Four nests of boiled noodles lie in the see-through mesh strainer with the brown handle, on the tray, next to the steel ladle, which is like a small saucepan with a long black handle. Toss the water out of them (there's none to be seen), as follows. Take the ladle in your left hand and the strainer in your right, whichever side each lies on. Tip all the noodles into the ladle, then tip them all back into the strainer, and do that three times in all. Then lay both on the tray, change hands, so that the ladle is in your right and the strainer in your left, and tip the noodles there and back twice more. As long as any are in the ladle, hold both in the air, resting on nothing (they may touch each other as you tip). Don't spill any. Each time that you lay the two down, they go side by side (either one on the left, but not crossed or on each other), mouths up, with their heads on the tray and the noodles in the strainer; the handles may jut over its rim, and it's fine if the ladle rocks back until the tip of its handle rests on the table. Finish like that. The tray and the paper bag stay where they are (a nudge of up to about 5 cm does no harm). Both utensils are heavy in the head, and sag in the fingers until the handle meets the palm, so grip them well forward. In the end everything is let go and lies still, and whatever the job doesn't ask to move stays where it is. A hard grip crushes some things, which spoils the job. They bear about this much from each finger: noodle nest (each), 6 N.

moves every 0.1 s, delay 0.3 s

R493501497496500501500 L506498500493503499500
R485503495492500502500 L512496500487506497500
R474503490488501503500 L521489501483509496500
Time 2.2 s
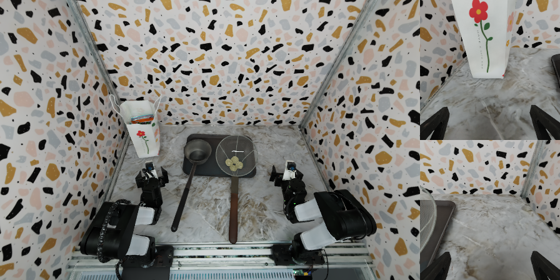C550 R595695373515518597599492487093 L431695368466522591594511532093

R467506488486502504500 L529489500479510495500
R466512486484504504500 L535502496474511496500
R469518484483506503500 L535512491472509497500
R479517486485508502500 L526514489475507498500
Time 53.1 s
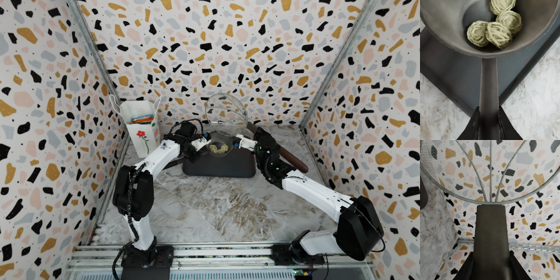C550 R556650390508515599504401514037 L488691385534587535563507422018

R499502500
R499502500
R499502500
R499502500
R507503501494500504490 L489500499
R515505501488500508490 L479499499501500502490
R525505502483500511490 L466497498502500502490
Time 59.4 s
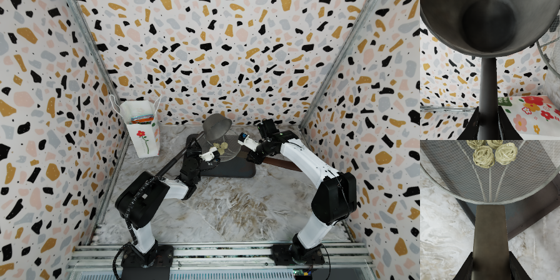C550 R550684378468590530559494581037 L483666392495489599491599511018

hold
R504503497501503501490 L495504500496497494490
R508508494503506502490 L490508499492493487490
R516512493504508504490 L482507500489491482490
R522508495507510505490 L474502500488489479490
R524504502510511507490 L467494500489487477490
R524503506511511507490 L464490501490486475490
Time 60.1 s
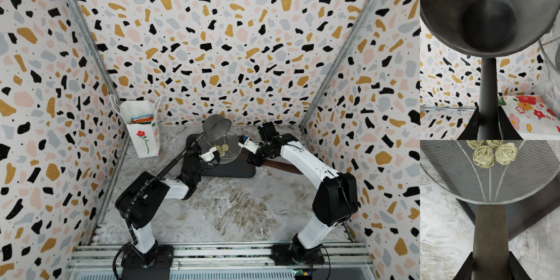C550 R551687377469590530560494580037 L483668393494492599495600508018

R519503506511510508490 L465493499490485475490
R514504505511509508490 L469500496488485476490
R506503503511508508490 L480510490486486477490
R501501503511508509490 L487517486485487478490
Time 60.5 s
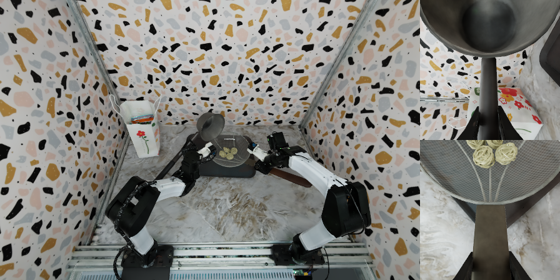C550 R562695373471588536570493572037 L476669393483508598518598495018

R497498504511508509490 L491523482485486479490
R496497505512509509490 L493526479485485479490
R494497505512510509490 L497528477486485479490
R493497506512510508490 L498530477486484479490
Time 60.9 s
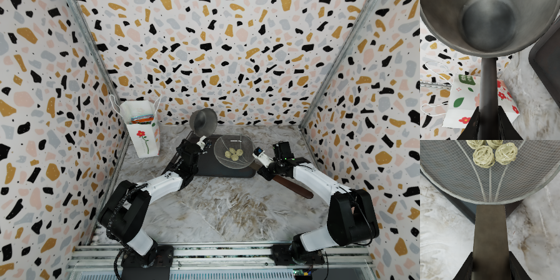C550 R566701370471585543576493565037 L472672393477525594543590487018

R492496507512511507490 L499532478486484480490
R490496508513511507490 L501536479485484481490
R488495508513511507490 L503539479484485482490
R488495509513512507490 L504540477482486483490
